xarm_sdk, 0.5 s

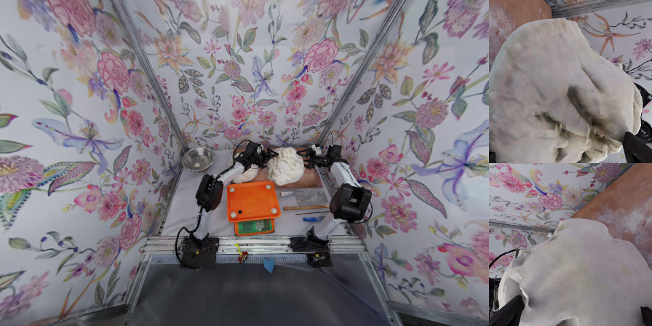R 446 -294 240, 57 74 -36, 2 -45 -89, 93. L 437 -120 237, 29 -91 -31, -4 -33 94, 93. Camera -127 59 893, 63 0 -78, 0 -100 0
right.set_servo_cartesian([446.3, -293.8, 239.6, -111.7, -15.6, -31.2])
right.set_gripper_position(850)
left.set_servo_cartesian([436.6, -120.2, 236.6, 108.2, -7.4, 15.2])
left.set_gripper_position(850)

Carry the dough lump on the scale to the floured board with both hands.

right.set_servo_cartesian([464.0, -294.8, 231.4, -104.3, -13.3, -28.7])
right.set_gripper_position(846)
left.set_servo_cartesian([462.8, -183.2, 253.1, 103.7, -10.5, 12.5])
